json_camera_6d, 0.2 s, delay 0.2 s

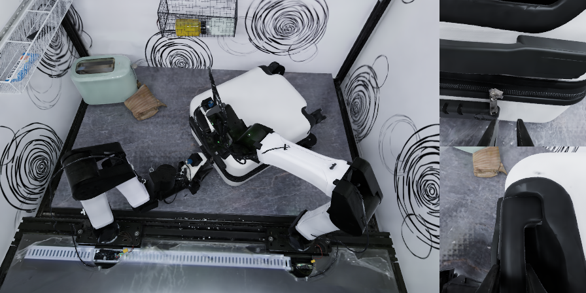R -27 -44 829, -41 -16 90, 84 -46 30, 28. L -42 74 893, 78 -35 51, 58 70 -41, 20. Camera 894, 2 -51 -86
{"right": {"position": [-0.027, -0.044, 0.829], "rotation": [-0.364, -0.874, -0.323, 0.839, -0.458, 0.295], "gripper": 0.028}, "left": {"position": [-0.042, 0.074, 0.893], "rotation": [0.216, -0.620, -0.754, 0.583, 0.702, -0.410], "gripper": 0.020}}

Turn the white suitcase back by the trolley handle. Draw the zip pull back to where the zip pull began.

{"right": {"position": [-0.021, -0.040, 0.836], "rotation": [-0.355, -0.887, -0.294, 0.858, -0.434, 0.274], "gripper": 0.018}, "left": {"position": [-0.041, 0.074, 0.893], "rotation": [0.217, -0.621, -0.753, 0.583, 0.701, -0.410], "gripper": 0.020}}
